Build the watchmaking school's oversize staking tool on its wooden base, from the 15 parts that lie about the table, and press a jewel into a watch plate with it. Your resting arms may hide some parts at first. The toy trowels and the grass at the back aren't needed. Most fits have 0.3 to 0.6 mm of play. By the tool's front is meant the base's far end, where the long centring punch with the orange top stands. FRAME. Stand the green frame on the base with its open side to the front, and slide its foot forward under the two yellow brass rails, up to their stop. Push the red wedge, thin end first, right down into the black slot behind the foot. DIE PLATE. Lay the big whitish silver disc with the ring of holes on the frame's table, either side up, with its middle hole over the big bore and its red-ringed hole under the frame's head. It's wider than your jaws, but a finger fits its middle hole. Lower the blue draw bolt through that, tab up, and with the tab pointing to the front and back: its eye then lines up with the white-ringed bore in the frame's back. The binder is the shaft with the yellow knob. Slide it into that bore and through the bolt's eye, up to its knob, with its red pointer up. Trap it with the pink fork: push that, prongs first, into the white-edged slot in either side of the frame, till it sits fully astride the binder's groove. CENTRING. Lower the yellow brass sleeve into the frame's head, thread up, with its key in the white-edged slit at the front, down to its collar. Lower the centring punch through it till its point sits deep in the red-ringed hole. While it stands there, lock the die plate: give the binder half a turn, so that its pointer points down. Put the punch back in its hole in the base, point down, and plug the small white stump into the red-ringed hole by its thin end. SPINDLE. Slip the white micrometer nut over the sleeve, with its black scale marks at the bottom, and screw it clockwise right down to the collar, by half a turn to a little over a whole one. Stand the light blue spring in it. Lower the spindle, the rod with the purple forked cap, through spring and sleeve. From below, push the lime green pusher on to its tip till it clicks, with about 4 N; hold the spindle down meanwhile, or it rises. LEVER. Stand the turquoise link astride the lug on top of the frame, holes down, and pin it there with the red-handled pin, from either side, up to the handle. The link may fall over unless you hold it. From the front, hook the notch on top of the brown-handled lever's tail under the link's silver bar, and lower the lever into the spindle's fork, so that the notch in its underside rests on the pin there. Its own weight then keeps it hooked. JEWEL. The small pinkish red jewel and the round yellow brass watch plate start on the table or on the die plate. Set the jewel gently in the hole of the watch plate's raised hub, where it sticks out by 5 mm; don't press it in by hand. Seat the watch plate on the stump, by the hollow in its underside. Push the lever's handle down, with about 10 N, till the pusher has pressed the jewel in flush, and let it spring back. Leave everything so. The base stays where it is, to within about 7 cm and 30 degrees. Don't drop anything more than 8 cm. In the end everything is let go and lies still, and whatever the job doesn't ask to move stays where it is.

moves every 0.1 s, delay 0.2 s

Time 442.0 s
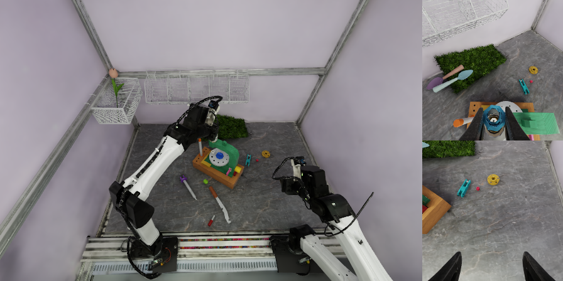C551 R580670337495571570600502506066 L504640384544557569585499447022

hold
L499499499
L499498498
L496498496498499501500
L494499494497499501500
L494501494497499501500
L494503493496499501500
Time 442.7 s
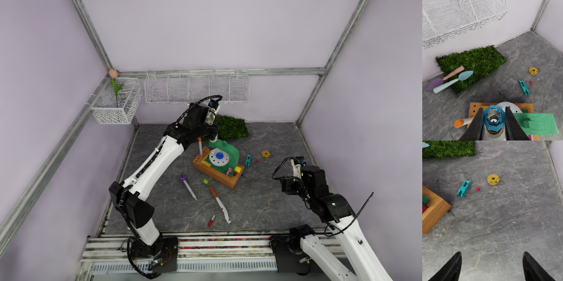C551 R580670337495571570600502506066 L503638384544557570585499447022

L495503492496499501500
L495502493497499501500
L496500494
L496499495
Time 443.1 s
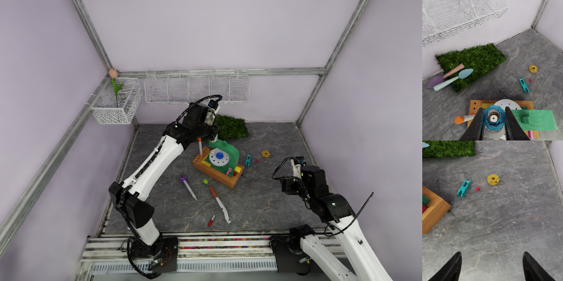C551 R580670337495571570600502506066 L503639383543559569585499447022

L496499495
L497498496
L497498496
L497497497
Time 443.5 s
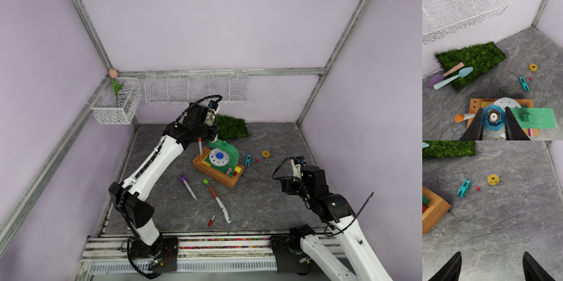C551 R580670337495571570600502506066 L503640382543560568585499447022

L498497498
L498497498
L498497497
L499497497
